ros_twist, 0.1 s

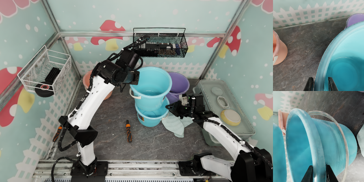R 303 -156 174, 52 65 -55, -16 -56 -81, 17. L 362 71 375, 68 -21 -71, -24 -97 5, 17. Camera -128 59 848, 64 -2 -77, 0 -100 2

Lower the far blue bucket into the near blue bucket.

right_twist: {linear: {x: 0.000, y: 0.000, z: 0.000}, angular: {x: 0.00, y: 0.00, z: 0.00}}
right_gripper: {position: 0.000}
left_twist: {linear: {x: -0.013, y: -0.026, z: -0.005}, angular: {x: 0.00, y: -0.02, z: -0.06}}
left_gripper: {position: 0.000}
